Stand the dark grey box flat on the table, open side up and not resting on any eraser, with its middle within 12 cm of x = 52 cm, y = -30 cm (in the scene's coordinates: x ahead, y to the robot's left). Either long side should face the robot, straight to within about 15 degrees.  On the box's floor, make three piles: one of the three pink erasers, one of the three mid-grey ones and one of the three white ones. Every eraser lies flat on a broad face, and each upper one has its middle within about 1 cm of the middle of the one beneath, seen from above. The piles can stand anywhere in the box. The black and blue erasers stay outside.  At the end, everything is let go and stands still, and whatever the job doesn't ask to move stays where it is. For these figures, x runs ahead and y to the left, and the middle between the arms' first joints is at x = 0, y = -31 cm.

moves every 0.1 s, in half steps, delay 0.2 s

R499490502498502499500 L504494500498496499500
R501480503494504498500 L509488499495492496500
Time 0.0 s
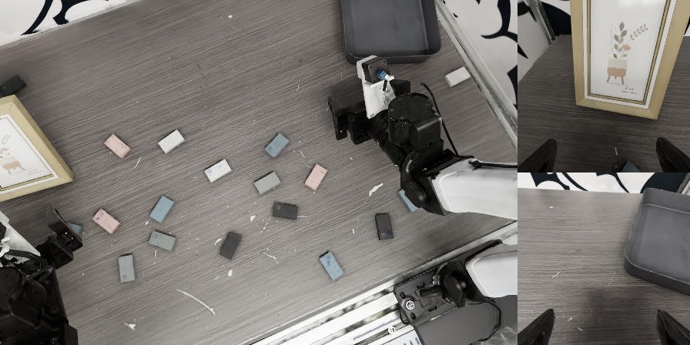C577 R545676331470549582592494538091 L403672271453541578586505550090

R500460526490508494469 L532480496492484492465
R498440551488514493469 L547468496490474492465
R499452574484518491484 L560472492488468488483
R508480575477520488500 L555488482484460487500
R514510571471520486500 L548504468480456485500
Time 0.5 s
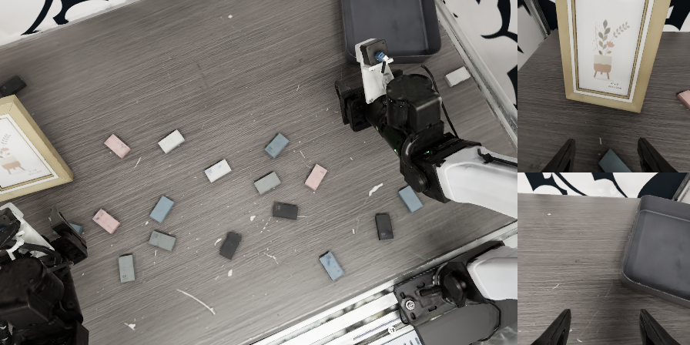C577 R543668336472551581593493536060 L411670272452546575585504552056

R520528571468522484500 L546508463478452486500
R521526574469522485500 L544504462480452485500
R518520577473522487500 L546502463481452488500
R517516579475522487500 L546510458479454487500
R519516578475524487500 L547516455479454489500
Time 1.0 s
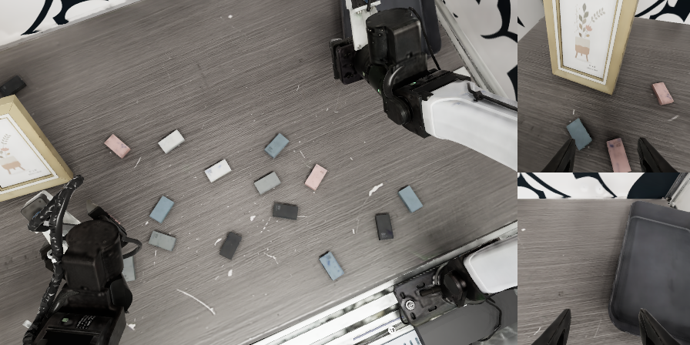C577 R542666353483562576596491528060 L427668272447558562576500565056

R520516576473524487500 L547510455480454490500
R521518574472524488500 L549506456482456490500
R521520574472524488500 L549502456482456490500
R523522568470524488500 L547500455482458490500
R525538560469524487500 L552504454483456489500
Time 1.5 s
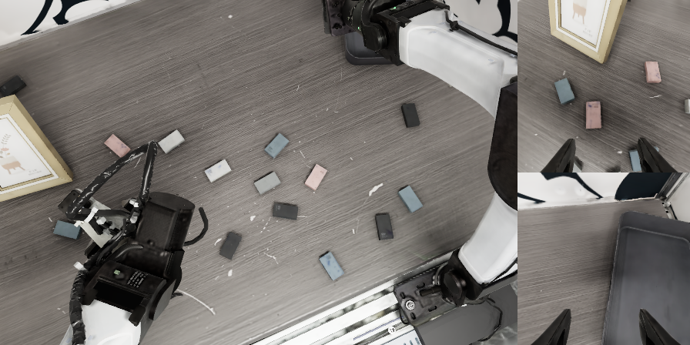C577 R541666373495571570598489519060 L442669270444570544561499579056

R526550548468524489500 L554508455482458486500
R528558531468524489500 L550510454482462486500
R527564507472520490500 L529516456483468489500
R526560489478516491500 L511520459485474494500
R525552482484512491500 L499522465486480496500
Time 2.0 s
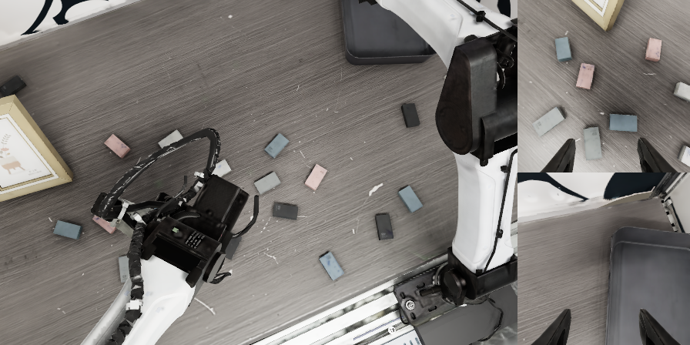C577 R540670388504580560599487510060 L456670268445578529543496590056

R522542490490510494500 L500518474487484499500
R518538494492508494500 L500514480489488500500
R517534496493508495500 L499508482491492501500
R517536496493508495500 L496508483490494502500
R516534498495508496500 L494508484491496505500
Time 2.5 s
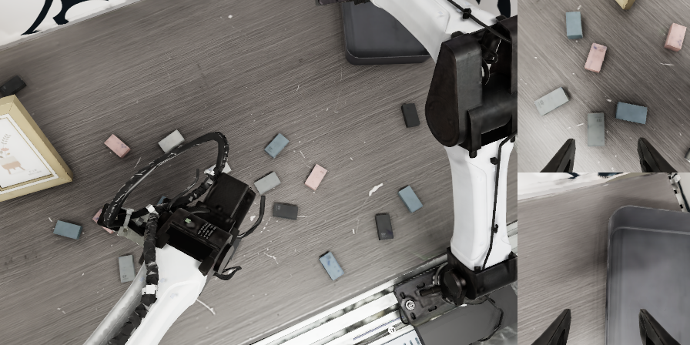C577 R542677386508583555599486507060 L458674266447582521533497594056

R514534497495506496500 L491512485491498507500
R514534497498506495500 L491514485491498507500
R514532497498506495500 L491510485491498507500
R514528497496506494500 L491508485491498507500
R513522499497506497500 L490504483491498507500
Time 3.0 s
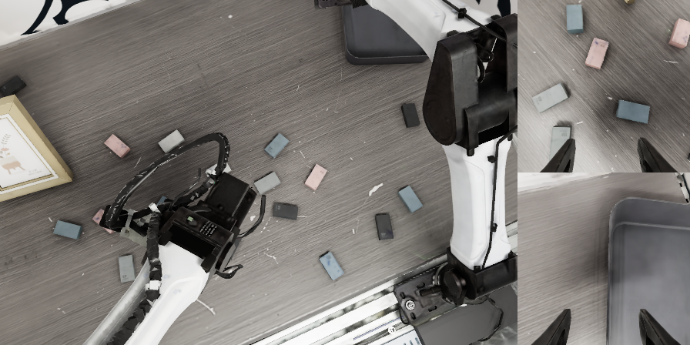C577 R542679386508584554599486507060 L459676265448583520531497595056

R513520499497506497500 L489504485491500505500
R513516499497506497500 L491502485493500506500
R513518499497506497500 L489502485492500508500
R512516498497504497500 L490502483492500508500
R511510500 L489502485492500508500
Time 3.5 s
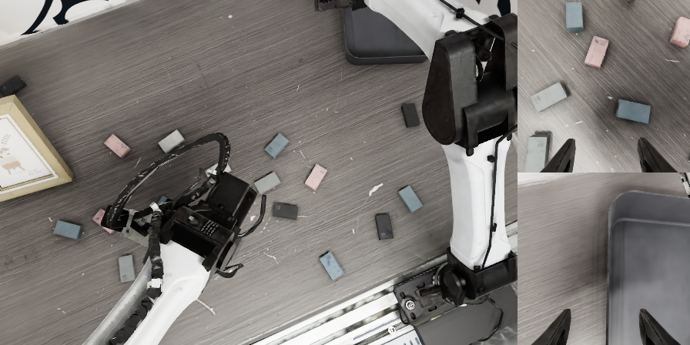C577 R542681386509584553599485506060 L459677265448583520531497595056

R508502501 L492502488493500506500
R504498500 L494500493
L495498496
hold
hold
